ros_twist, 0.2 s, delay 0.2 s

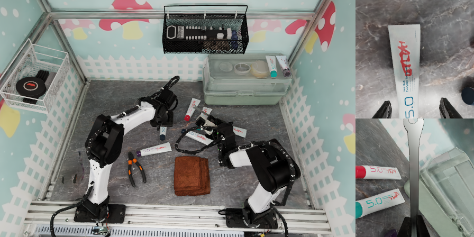R 406 -154 125, 94 24 -24, 34 -57 75, 8. L 413 69 66, 32 -5 -94, -2 -100 5, 49. Camera -167 -17 970, 56 2 -83, 3 -100 0

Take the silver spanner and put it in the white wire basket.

right_twist: {linear: {x: 0.000, y: 0.000, z: 0.000}, angular: {x: 0.00, y: 0.00, z: 0.00}}
right_gripper: {position: 0.000}
left_twist: {linear: {x: 0.007, y: -0.039, z: 0.060}, angular: {x: -0.40, y: -0.26, z: -0.53}}
left_gripper: {position: 0.050}
